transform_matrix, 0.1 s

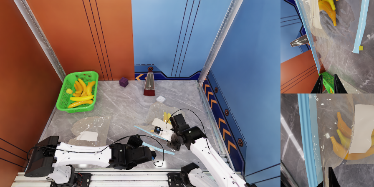R 177 -223 116, 29 19 -94, 89 -40 20, 7. L 175 -42 154, 80 -20 -56, -47 36 -80, 20. Camera -132 -63 880, 65 0 -76, 0 -100 0
right matrix: 0.337 0.894 0.294 0.177 0.896 -0.401 0.193 -0.223 0.291 0.198 -0.936 0.116; gripper: 0.007
left matrix: -0.364 -0.473 0.803 0.175 -0.910 0.365 -0.198 -0.042 -0.199 -0.802 -0.563 0.154; gripper: 0.020

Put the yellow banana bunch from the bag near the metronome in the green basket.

right matrix: 0.336 0.895 0.295 0.178 0.896 -0.400 0.194 -0.223 0.291 0.199 -0.936 0.116; gripper: 0.000
left matrix: -0.371 -0.421 0.828 0.183 -0.915 0.320 -0.247 -0.064 -0.161 -0.849 -0.504 0.131; gripper: 0.019
